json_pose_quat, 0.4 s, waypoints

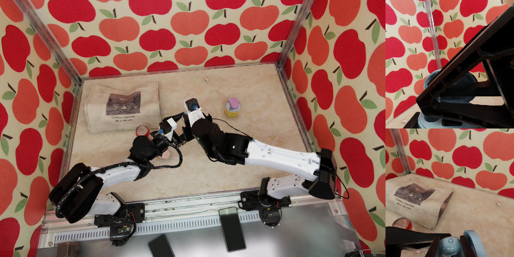R 259 -9 306, 88 37 -29, 39 -92 1, 20. L 251 -8 270, 50 -84 23, -83 -53 -14, 59. Camera -164 3 977, 48 -3 -88, -10 -99 -2
{"right": {"position": [0.259, -0.009, 0.306], "rotation": [0.114, -0.785, -0.164, -0.586], "gripper": 0.020}, "left": {"position": [0.251, -0.008, 0.270], "rotation": [0.338, 0.514, -0.346, 0.708], "gripper": 0.059}}

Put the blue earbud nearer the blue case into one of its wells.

{"right": {"position": [0.259, -0.010, 0.299], "rotation": [0.111, -0.786, -0.167, -0.585], "gripper": 0.017}, "left": {"gripper": 0.045}}
